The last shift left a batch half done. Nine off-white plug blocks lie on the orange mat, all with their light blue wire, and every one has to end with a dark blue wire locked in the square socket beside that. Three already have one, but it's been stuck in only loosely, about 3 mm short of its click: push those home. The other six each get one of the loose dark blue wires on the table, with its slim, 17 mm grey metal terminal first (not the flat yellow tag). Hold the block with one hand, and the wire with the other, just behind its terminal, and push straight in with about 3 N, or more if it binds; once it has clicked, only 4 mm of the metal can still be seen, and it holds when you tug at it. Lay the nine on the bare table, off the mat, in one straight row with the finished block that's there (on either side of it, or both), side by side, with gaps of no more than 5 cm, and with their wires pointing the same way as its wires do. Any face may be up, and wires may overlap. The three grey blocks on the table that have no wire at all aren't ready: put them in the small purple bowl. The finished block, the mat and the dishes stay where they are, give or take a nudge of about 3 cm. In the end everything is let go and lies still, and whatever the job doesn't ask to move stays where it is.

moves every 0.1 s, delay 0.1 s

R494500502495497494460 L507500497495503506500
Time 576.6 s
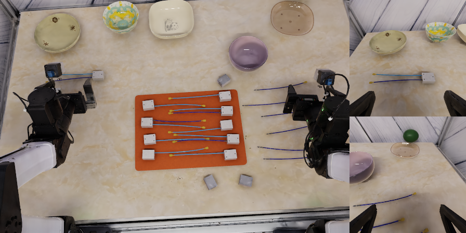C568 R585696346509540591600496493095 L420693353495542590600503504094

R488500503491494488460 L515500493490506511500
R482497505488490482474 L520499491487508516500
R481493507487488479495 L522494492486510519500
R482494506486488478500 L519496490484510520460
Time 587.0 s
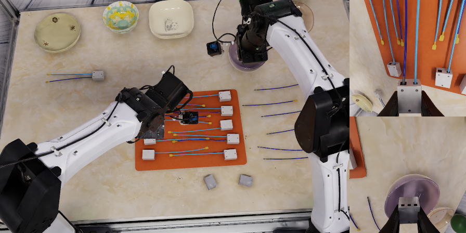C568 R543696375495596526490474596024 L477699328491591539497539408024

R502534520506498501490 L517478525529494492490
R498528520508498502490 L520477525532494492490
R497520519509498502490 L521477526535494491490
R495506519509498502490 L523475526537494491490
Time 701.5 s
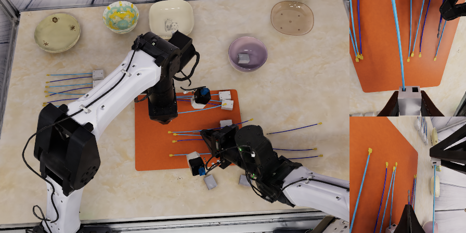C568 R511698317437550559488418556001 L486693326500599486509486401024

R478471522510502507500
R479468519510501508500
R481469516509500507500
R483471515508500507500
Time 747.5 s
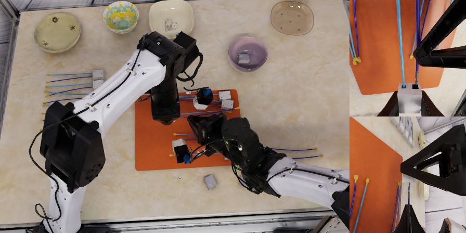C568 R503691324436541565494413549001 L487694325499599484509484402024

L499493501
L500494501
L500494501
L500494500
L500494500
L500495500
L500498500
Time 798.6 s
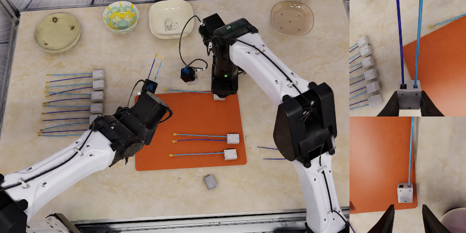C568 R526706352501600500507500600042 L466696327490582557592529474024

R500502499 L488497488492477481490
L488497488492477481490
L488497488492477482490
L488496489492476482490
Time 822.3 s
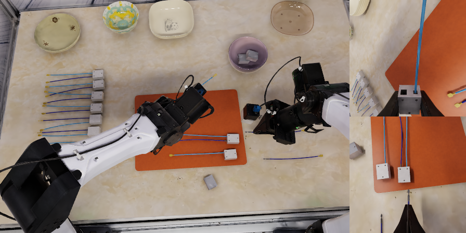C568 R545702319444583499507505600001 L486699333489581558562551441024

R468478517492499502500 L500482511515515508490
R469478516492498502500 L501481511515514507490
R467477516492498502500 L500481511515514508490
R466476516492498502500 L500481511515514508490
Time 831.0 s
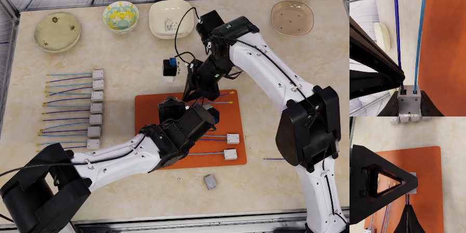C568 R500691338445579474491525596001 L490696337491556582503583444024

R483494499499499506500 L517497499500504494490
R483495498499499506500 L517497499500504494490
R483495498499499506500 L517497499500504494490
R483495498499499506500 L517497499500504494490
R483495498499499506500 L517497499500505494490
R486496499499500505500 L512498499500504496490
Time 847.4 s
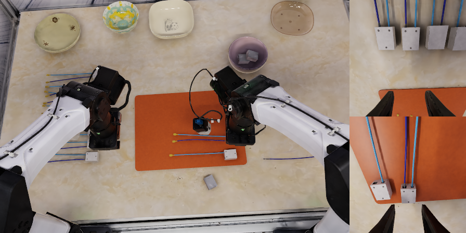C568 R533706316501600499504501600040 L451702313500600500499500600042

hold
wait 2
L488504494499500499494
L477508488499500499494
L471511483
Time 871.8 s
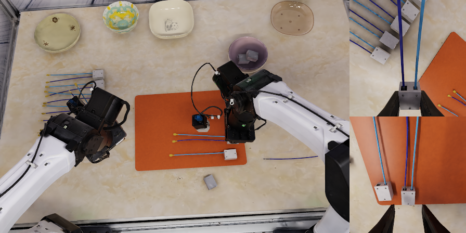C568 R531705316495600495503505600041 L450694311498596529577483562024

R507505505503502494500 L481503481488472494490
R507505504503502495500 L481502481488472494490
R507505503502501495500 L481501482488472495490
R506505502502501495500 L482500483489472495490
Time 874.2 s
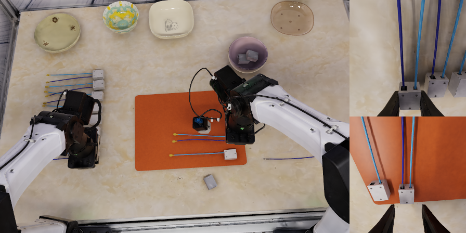C568 R533706317501600499505501600041 L436712304501600502498498600024

L497508499497501501490
L497506498497501501490
L496505497497500501490
L496505495496500501490
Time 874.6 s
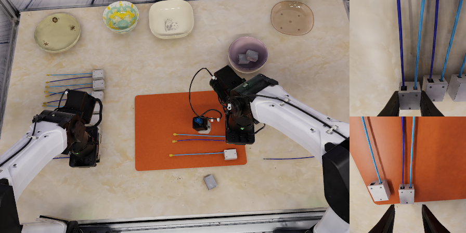C568 R533706317501600499505501600041 L436713305501600502498498600024

L496505494496501501490
L496505494495501501490
L496504494495501501490
L497503494496501501490
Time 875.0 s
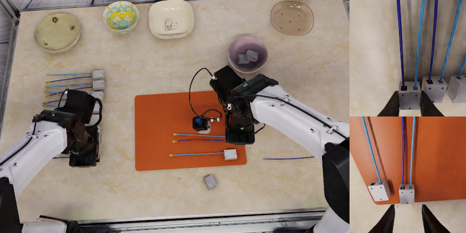C568 R533706317501600499505501600041 L436714305501600502498498600024

L498501495
L499499496
L499499497
L499499498
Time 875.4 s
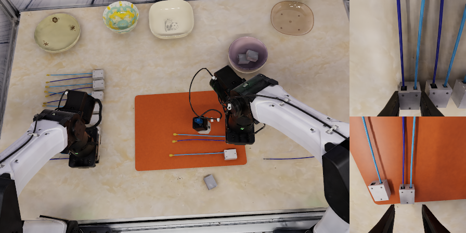C568 R533706317501600499505501600041 L435714304501600499499501600024

hold
hold
hold
hold
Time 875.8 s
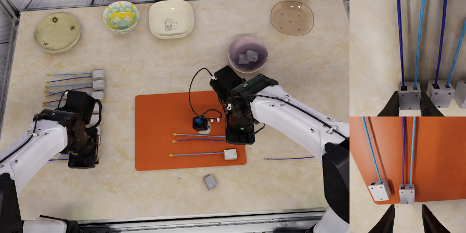C568 R533706317501600499505501600041 L435714304501600498499502600024

hold
R499509500500498500500 L500501500500499500514
R499517500500496500500 L500501500500499500509
R499521500500496501500 L500501500500499500508
R499520500501497501500
R497515502502498501500 L500495500
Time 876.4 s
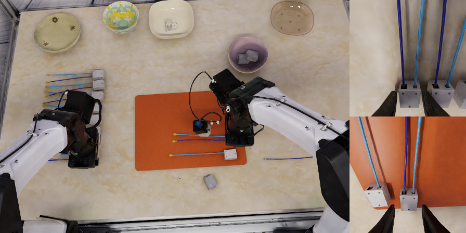C568 R534710316502600497504503600041 L435714304501600499499501600033

R497511504502498501500 L500489500
R497508504502498501500 L500480500
R498506502 L500474500
R499504501 L499467498
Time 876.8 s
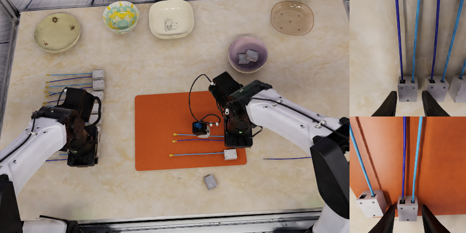C568 R533713317501600498504502600041 L435711305501600499499501600033

R499503500 L499463496
R499503500 L499473493
R500503500 L499485491
R500502500501499500478 L498496490
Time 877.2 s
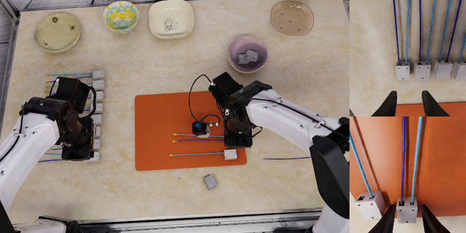C568 R533714317501600498503502600041 L436701306501600501499499600033

R499501500501499500478 L499498493
R499500500500499500488 L499498496
R499499500500499500495 L500498497
R499499500500500500495 L500498498
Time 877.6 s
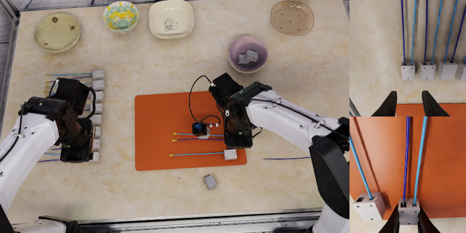C568 R533714317501600498502502600024 L435701304501600498499502600033

R499499500500500500495
R500499500500500500476
hold
R500492500
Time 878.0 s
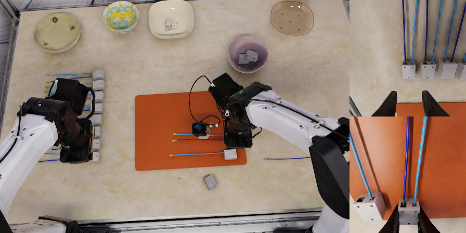C568 R533714317501600498502502600024 L435700304501600499499501600033

R500486500
R500474500
R500464502
R494454505502504501490
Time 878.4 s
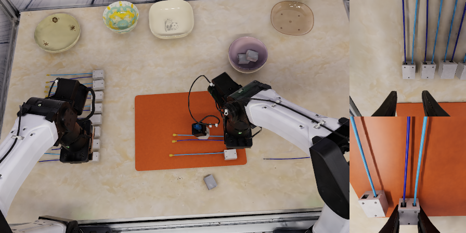C568 R533712316502600497501503600024 L435700304501600499499501600033

R489448507502507501490
R486446507501510501490
R492460503500510500490
R489470503498515499490
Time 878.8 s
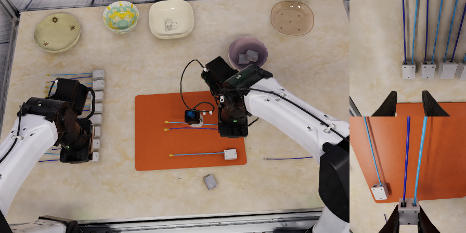C568 R527698320499600501504499600024 L435700304501600499498501600033

R483478504497519498490
R478480508498519499490
R473488512499522500490
R473495513498524500490
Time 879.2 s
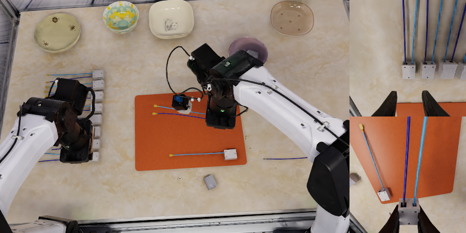C568 R520691323498600502517498599024 L435700304501600499498501600033

R477499512498522500490
R474500513498523500490
R472498514499525501490
R474497514500523501490
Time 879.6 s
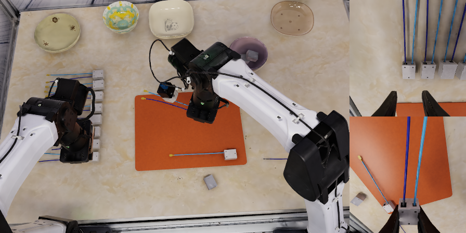C568 R510691328498600502535499594024 L435700304501600499498501600033

R475506513499523501490
R477515512497524500490
R481516511498521499490
R492526504497515498490
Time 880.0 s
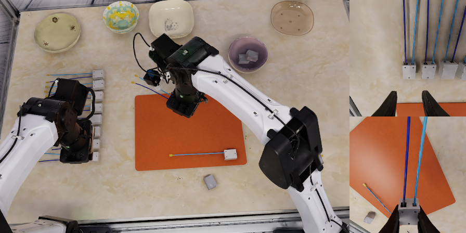C568 R500694333497600503552499586024 L435701304501600498498502600033

R503532498496510497490
R507538498497507497490
R505529502499505499490
R501524506501504501490
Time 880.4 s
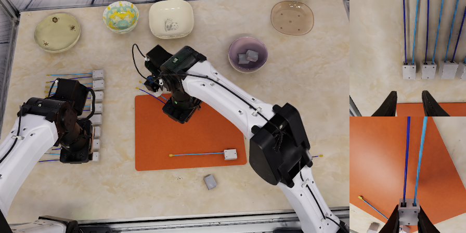C568 R500704331502600498558501582024 L435701304501600498498502600033

R499521508502504502490
R499521508502504502490
R500519507502504501490
R500515507502503501490
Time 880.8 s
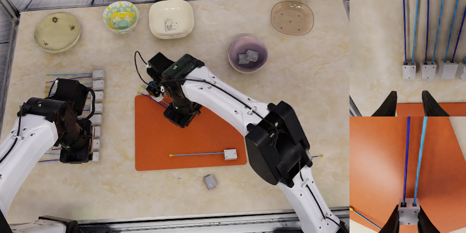C568 R500710331501600498558501581024 L435701304501600498498502600033

R501512507501503501490
R501509506501503500490
R502507505500503500490
R503506504500503500516
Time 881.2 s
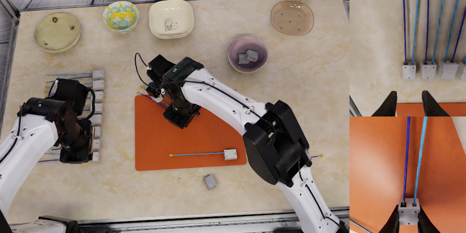C568 R499713331500600499558501581024 L435701304501600498498502600033

R503505504500503500516
R503505503500503500515
R504505503500503500500
R503497502
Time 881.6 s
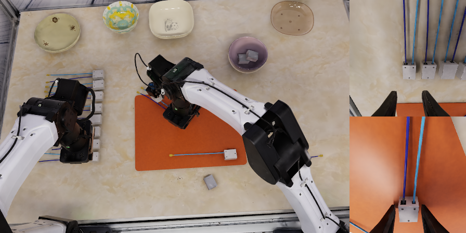C568 R499713332500600499559501581039 L435701304501600498498502600033

R502489502
R501476502
R501466502
R505468490500493500523
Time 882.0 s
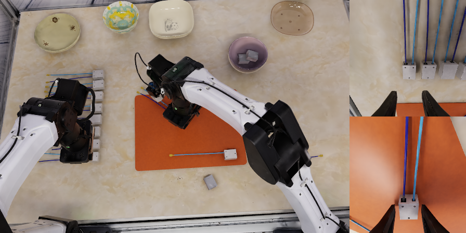C568 R499711332500600499559501580039 L435701304501600498498502600033

R511476476500485499523
R515480464499479499512
R511474465502474502500
R502471474505474505500 L514500505500504500500
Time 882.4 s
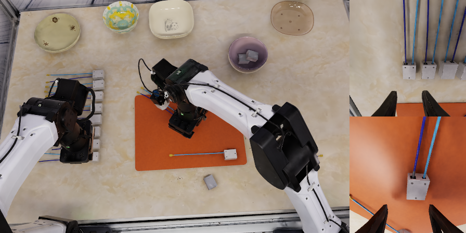C568 R504709324505600494551503586062 L435701304501600498498502600033

R499474480506476506500 L528499510500508500500
R499478483505479505500 L540498515500511500500
R500483488504484504500 L533497516501508500500
R500483488504484504500 L533496517501507499500
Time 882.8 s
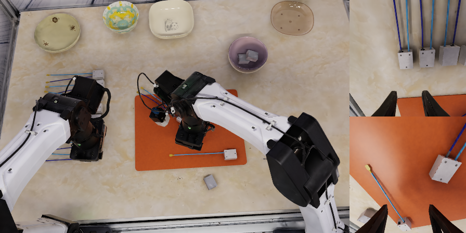C568 R506706316504600496532503595062 L443701306500600498508502600033

R501482486504483504500 L535496516501507499500
R502481481504482503500 L542496519500509500500
R500481486504485504500 L534497514500507500500
R500484486504484504500 L533499513499507500510
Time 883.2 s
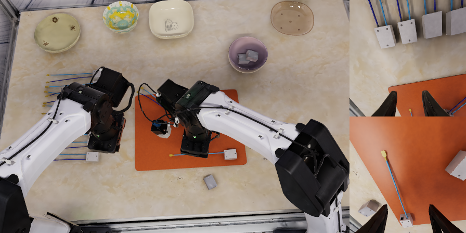C568 R508705310504600496519504598062 L454700311500600500518500598033

R502487485503484503500 L534499512499508500510
R504489481503482503500 L541500515499509500506
R501488486503485503500 L533500510498508501500
R501488486504484504500 L532504509498508501500
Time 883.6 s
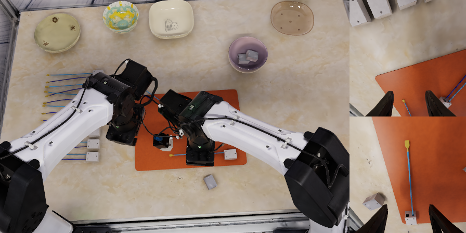C568 R510705304504600496505504600062 L466699316501600501528499596042

R501489486504484504500 L532507509497508501500
R504490481503482504500 L539511512497510501500
R501489486503485504500 L532510508498509501500
R501489486503485504500 L532510508498509501500
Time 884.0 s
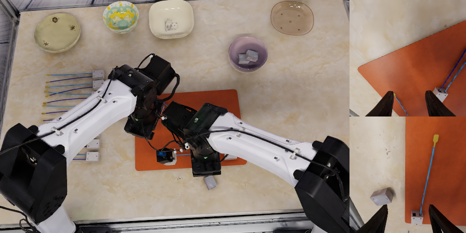C568 R512705298504600496491504600062 L477701320501600500536499593042

R501491485503484504500 L533510509498510501500
R503492481503482503500 L539511513498512501500
R501491485503485503500 L532512509498511501500
R500490488503486504500 L525512505497510502500
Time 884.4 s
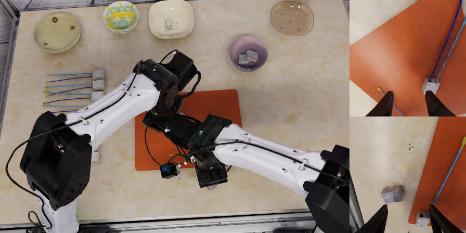C568 R514706293504600496478504597062 L488703325501600501544498590042

R500491491503488504500 L520510504497508502500
R501491490503489503500 L520509505497508502500
R500491491502490503500 L518510502497507502500
R499491493502491503500 L514509500497507502500
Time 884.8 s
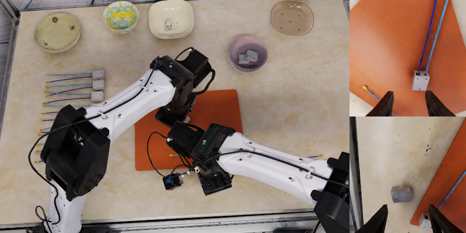C568 R515706289504600497469504595062 L495705328501600501550498587042

R500491495502492503500 L511508499497506502500
R500491495502493503500 L510508500497505502500
R500491495502494503500 L510508500497505502500
R499491495502494503500 L509509500497505502500
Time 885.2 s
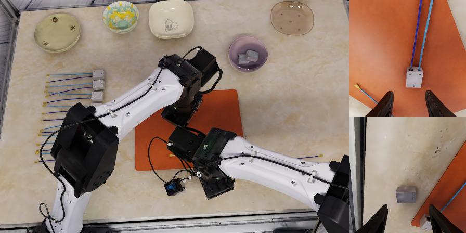C568 R515707287504600497464504593062 L498706329501600501553499585042

R499491495502494503500 L509509499497505502500
R499490496502495503500 L507508499498504502500
R499490498502496503500 L505507498498503502500
R499490499502496503500 L502506498498503502500
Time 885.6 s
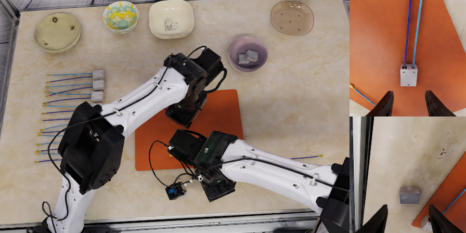C568 R516707286504600497461504592062 L501707329501600501555499583042

R499490499502497503500 L502506498498502502500
R499491499502497503500 L501506499498502502500
R499490499502497502500 L501507499498502502500
R498492499502498502500 L501506499498502501500
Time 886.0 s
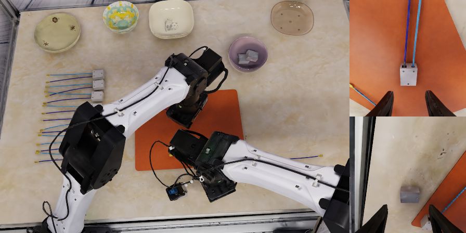C568 R516706286502600498460503592062 L501707329501600500556499583042

R499495499 L500504498
hold
hold
hold
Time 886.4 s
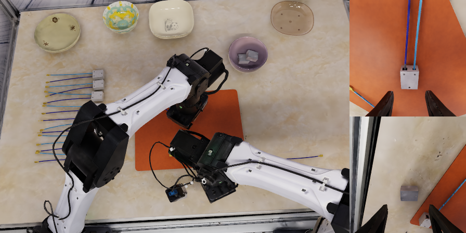C568 R515704285501600499458501591062 L501709329499600499557501582042

hold
R502512502 L497500504
R502524503 L492500508500501500500
R501529503 L493500507
R499530504 L494500506
R497525505 L495504505
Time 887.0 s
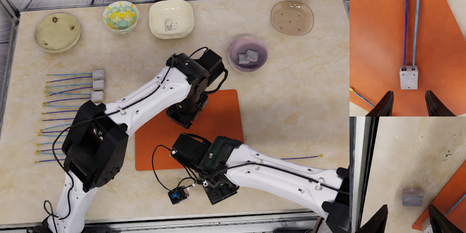C568 R516709285501600499458502591062 L501709329500600499559501581042

R498521505 L496509504
R498515505 L496513504
R499512504 L496517504
R500510503 L495518503
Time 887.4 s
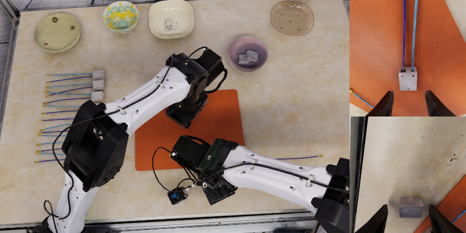C568 R515712285500600500458500591062 L501709330500600499559501581042

R501510502 L495518503
R502510501 L496515504
R502510501 L496513505
R502508501499501498460 L496511504
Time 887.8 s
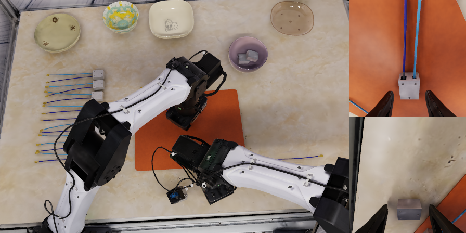C568 R515713286500600500458500591062 L500713330499600498559502581042

R501504501499501499460 L496510503
R500500501500501500460 L495508503
R501500500499500500469 L495508503
R501500500499500500469 L495508503
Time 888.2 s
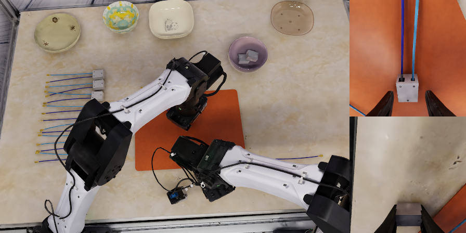C568 R515715286501600500458501591031 L501713330500600499559501580042

R501500500500500500469 L495508503
R501485500 L495506502499498500477
R501470499 L497503502500499500477
R500466500 L499501501500499500487
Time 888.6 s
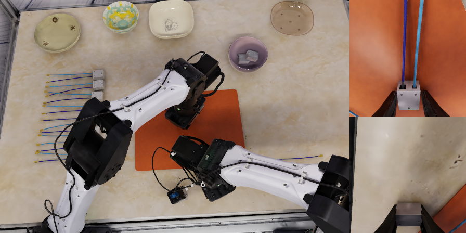C568 R516714286502600499458502591031 L499715330499600498558502581028

R506460509502501502490 L500500500500500500476
R516460516503502502490 L500500500500500500476
R524462520503502501490 L500500500500500500477
R528470524504501501490 L500495500
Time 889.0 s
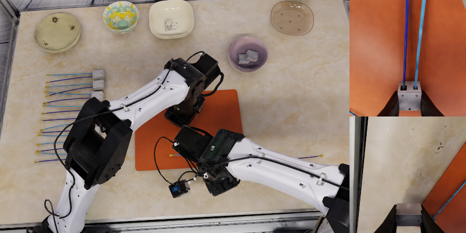C568 R518706289501600499460501592031 L499715330499600498558502581024

R530478526505500501490 L500491500
R532484528506500501490 L500487500
R523488520505499501490 L500486500
R523490520505498501490 L500479500
